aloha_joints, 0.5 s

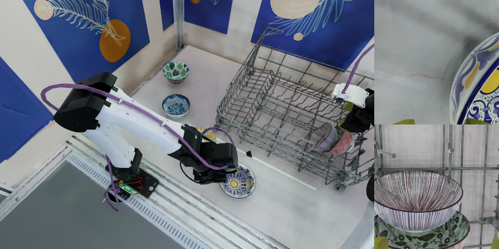R joints 7 127 139 -87 -13 -85, 462 -215 205, 22 26 -94, 97 3 23, 56. L joints -66 80 42 -28 -4 -94, 133 37 50, 22 -33 -92, 46 -80 39, 26. Camera -119 -10 707, 48 31 -82, 54 -84 -1
[-1.149, 1.394, 0.726, -0.497, -0.069, -1.646, 0.28, 0.119, 2.219, 2.421, -1.513, -0.233, -1.477, 0.61]

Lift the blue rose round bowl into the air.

[-1.157, 1.298, 0.784, -0.626, -0.073, -1.658, 0.28, 0.119, 2.219, 2.419, -1.513, -0.233, -1.477, 0.60]
